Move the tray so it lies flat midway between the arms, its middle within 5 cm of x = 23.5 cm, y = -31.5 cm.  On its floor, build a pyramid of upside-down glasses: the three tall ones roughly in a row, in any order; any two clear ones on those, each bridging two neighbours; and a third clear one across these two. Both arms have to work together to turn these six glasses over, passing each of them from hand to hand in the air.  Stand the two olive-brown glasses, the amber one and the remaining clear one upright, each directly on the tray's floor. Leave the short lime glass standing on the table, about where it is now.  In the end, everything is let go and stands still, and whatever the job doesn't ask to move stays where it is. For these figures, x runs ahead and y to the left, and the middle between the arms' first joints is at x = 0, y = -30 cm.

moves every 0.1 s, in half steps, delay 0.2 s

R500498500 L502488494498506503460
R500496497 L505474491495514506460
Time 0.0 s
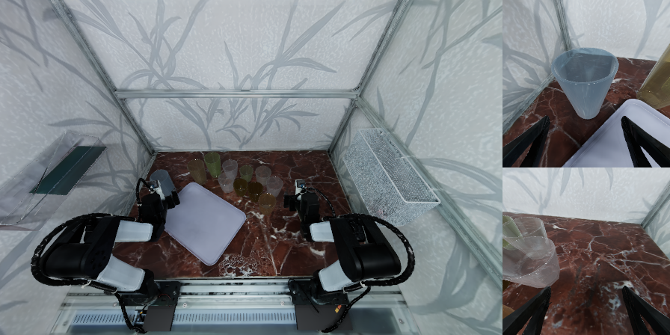C550 R554679361500542591600493504095 L394677361471538588595503530095

R501490496 L512464479491528511467
R499482494 L516460472491538515487
R501470493 L528480461484546521493
R500462490 L538502454477552523500
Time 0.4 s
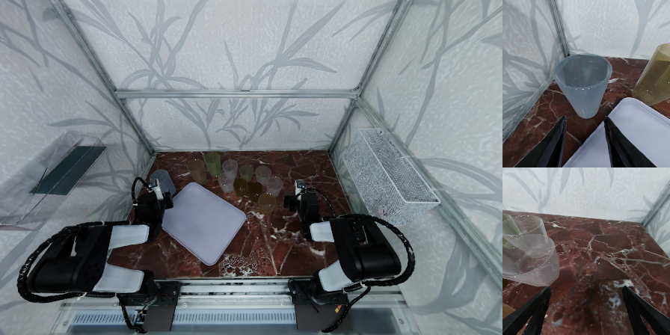C550 R554679360500543590600493504095 L395671360477537590597506522043

R494458488 L545516449474556523500
R487458487 L545518449474558523500
R471466495 L546518447477558523500
R463470502 L547520445477558523500
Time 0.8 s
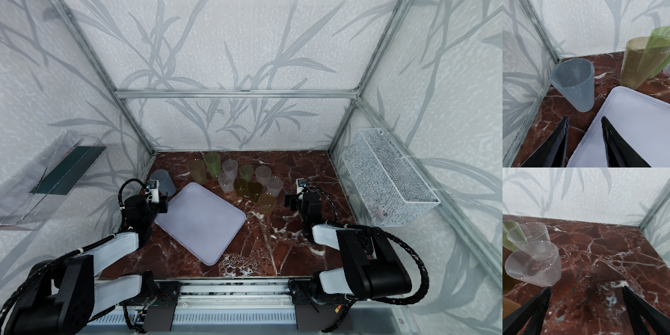C550 R553673359499541591600493505095 L398669354494543590599517499042

R463476512494500501500 L550518445477558523500
R471474515493500499500 L550516445478560521500
R475472516490498500500 L548510448480560523500
R473476512490496500500 L547500453483560522500
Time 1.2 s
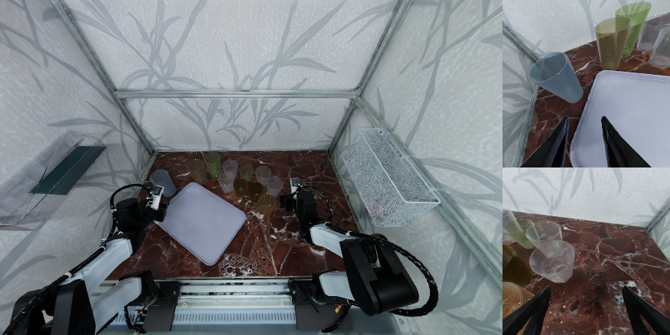C550 R547673358496545589599492509095 L403671347509552585594524475042

R471478505487494500500 L547494453486560522500
R468480498487494500500 L546496450485560519500
R468480493487492500500 L544498446485558519500
R466478489487492500500 L546498444484558518500
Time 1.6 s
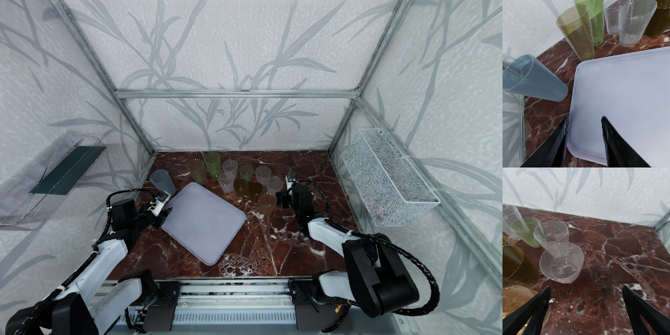C550 R541671359493552585599491514095 L409672339526562574579530446042

R469478484487492500500 L544496443485558519500
R469476481486490502500 L542496442484558518500
R472476478488490503500 L544498440484558518500
R473476476488490503500 L545502436482558517500
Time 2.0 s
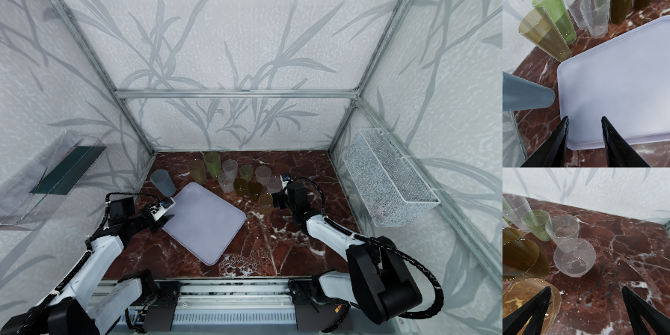C550 R537671357490558581598491519095 L413672333536570562562532429042

R472476474486490502500 L547504435479558517500
R474476472486490502500 L546504434478558516500
R474476472486490502500 L543502435478558516500
R476478469486490502500 L536504434479554517500
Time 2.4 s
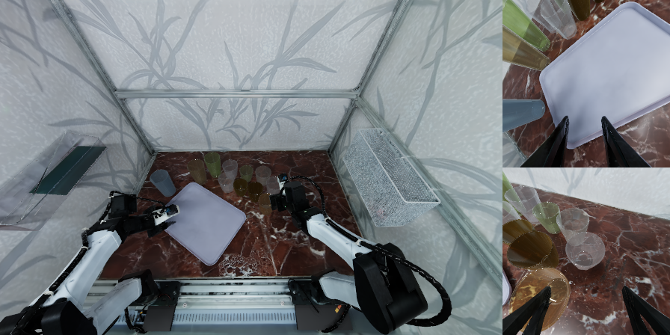C550 R534670353487564575597491525095 L418672327542578546538531413042

R476478469486488502500 L533504432478554518500
R477478467486488502500 L531504430477552520500
R477478467486488502500 L528504431477552520500
R474478468486488502500 L525504431477552520500
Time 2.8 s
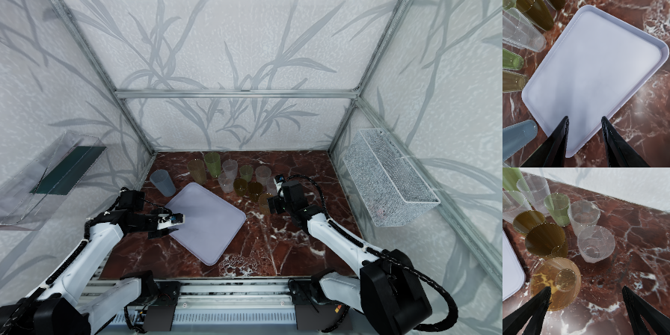C550 R530669348483570569595493531095 L425672319546585528510526404042

R474480468486488502500 L524506430476550522500
R474480468486488502500 L523506432476550522500
R481480475490492503500 L512502446482534517500
R483482479490494503500 L506502449482530517500
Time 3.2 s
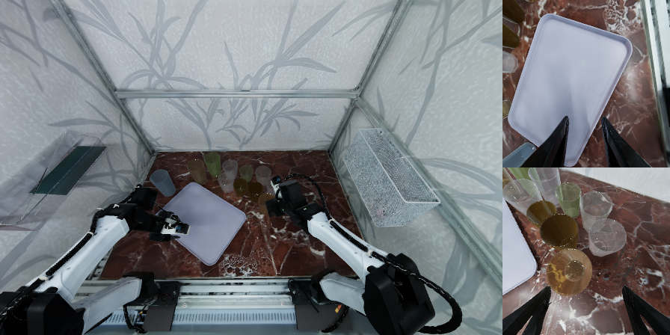C550 R527668343479576561593495538095 L431673311541591507478517404042

R483482482492494501500 L505502454483528515500
R481482483493494502500 L510502455482530514500
R484484488495494504500 L505502461484522511500
R486490495495496504500 L498506466484518511500
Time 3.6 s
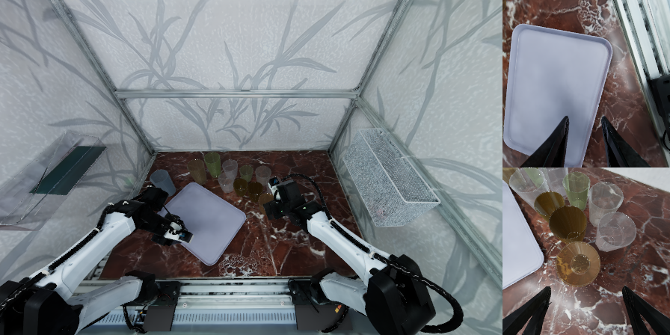C550 R525668340478579557591496541095 L433673307535593499464512407042

R489492501495498504500 L498508470484518511500
R487494507496496502500 L498510470484520511500
R487500507496496502500 L499510472484522511500
R488502509496496502500 L498510473487522510500
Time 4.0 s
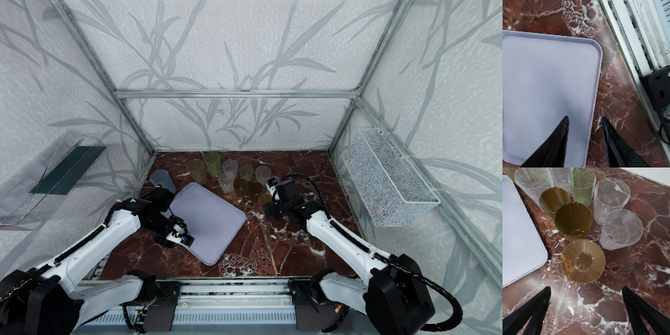C550 R524669339477581554590497543095 L434676305530595491454506411042

R490496507 L497506475488516509500
R491490508 L494500478490510507500
R491484508 L493496480489506504500
R491482508 L495496481490506503500
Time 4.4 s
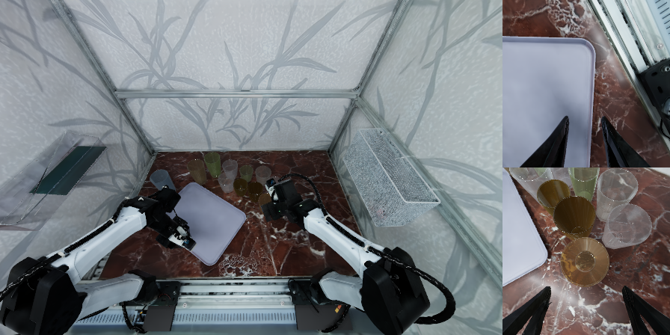C550 R523671339477583551590498543095 L434677304526596487448503415042

R491484508 L495494481490504503500
R493482509 L495494481490504503500
R495488506 L495496481490502503500
R496494502 L495498484493502502500
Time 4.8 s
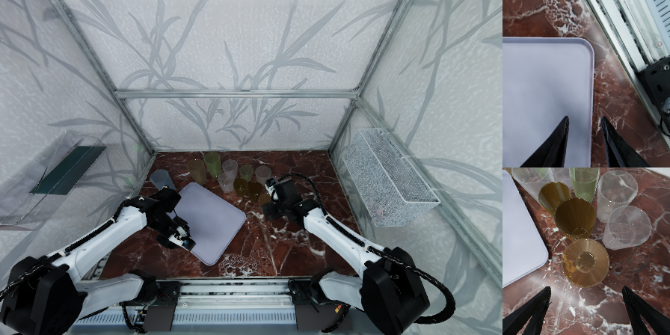C550 R523670340476582552590499544095 L434677303526596486447502415042

L497500488
L499500494
hold
hold
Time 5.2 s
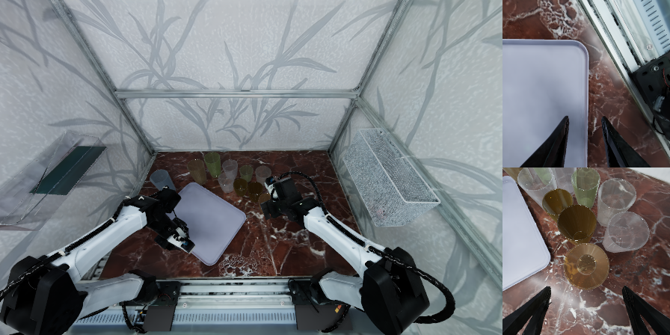C550 R522669340475582552590499544095 L434677301525595483446499416042

hold
hold
R492516517 L505524506
R482530534 L509546512
R477544543 L507566510
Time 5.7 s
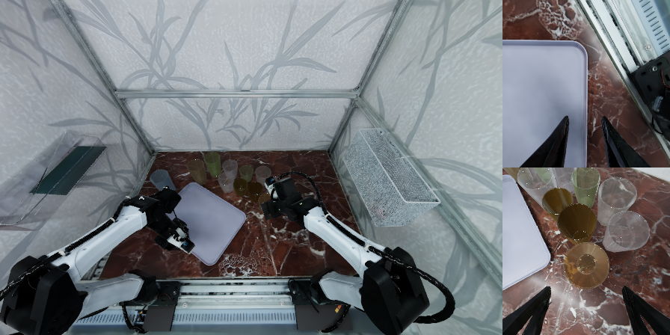C550 R522669340475582552590499544095 L434677301525595482446499416042

R477540543506500502500 L504572505
R479526540511500506500 L502562507
R480518535511500506500 L504550511507498498500
R484518528509500505500 L504542511507498498500
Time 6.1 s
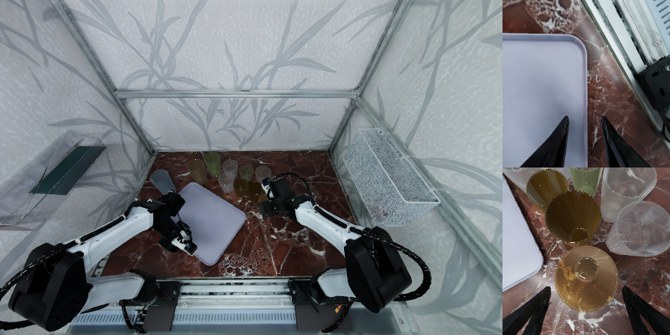C550 R520677344477585548590499544095 L434685301524595480445496417042

R488518521508500503500 L504536508
R489516517508500503500 L502532504
R493510512506500502500 L502524504
R495514506 L498522499
